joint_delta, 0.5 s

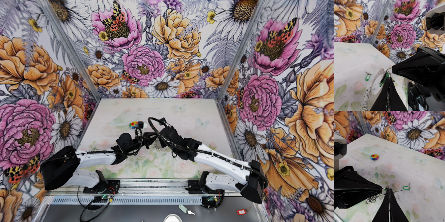R joints 59 64 54 -28 25 16, 234 -58 233, 75 38 -55, 48 -88 4, 2. L joints -49 79 26 53 14 -30, 232 -24 215, 46 -89 -1, -77 -40 50, 2. Camera -149 -83 875, 65 1 -76, 0 -100 0

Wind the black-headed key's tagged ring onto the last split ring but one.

R464577635342429518498 L505501500493487499498
